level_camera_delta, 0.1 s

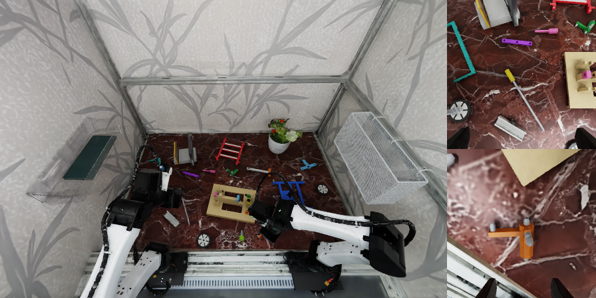R 186 819 222, 3 100 6, 67 -7 74, 47. L -221 655 327, 11 78 61, 98 1 -18, 93. Camera 888, -1 77 64, 100 1 0

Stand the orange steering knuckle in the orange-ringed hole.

R507502496500501498499 L500500500500500500500
